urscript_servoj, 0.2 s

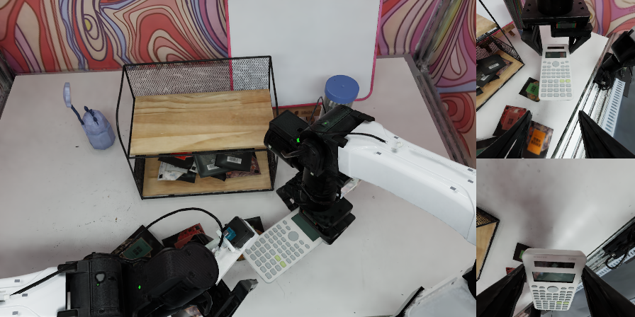R joints 39 87 71 -77 0 93, 194 -149 124, -3 -3 -100, -82 -58 4, 78. L joints -81 63 42 -21 -18 -15, 105 -10 161, 42 -64 -64, -83 -55 1, 66. Camera -120 -1 790, 57 -3 -82, -6 -100 -1
servoj([0.6786, 1.5183, 1.2367, -1.3375, 0.0019, 1.6268]) # right
rq_move(43) # right
servoj([-1.4057, 1.1043, 0.7402, -0.3618, -0.3149, -0.2636]) # left
rq_move(77) # left

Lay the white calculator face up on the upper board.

servoj([0.6751, 1.5000, 1.2406, -1.3334, -0.0026, 1.6399]) # right
rq_move(153) # right
servoj([-1.4316, 1.1454, 0.7186, -0.3246, -0.3566, -0.2824]) # left
rq_move(75) # left
